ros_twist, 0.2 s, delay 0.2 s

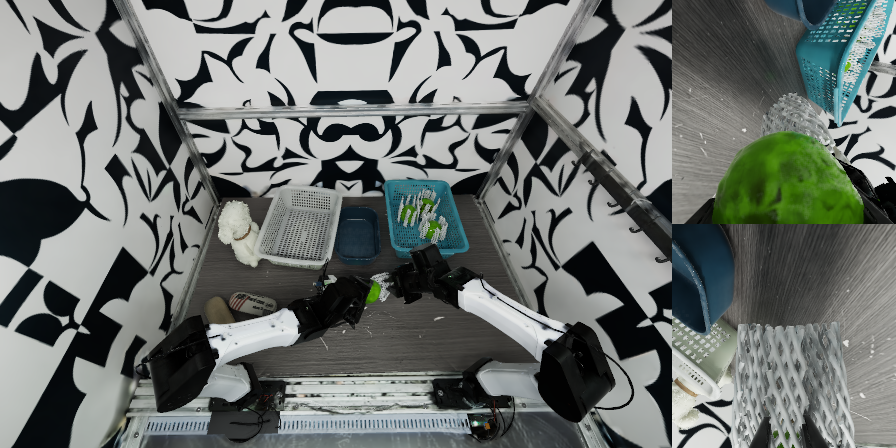R 268 -93 130, 34 55 -76, -80 -25 -54, 18. L 230 -22 152, 57 -61 -55, 50 -27 82, 69. Camera -127 63 907, 63 0 -78, -1 -100 0

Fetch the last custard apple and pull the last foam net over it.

right_twist: {linear: {x: 0.021, y: -0.006, z: -0.022}, angular: {x: 0.00, y: 0.00, z: 0.00}}
right_gripper: {position: 0.007}
left_twist: {linear: {x: 0.006, y: 0.004, z: 0.001}, angular: {x: 0.00, y: 0.00, z: 0.00}}
left_gripper: {position: 0.059}
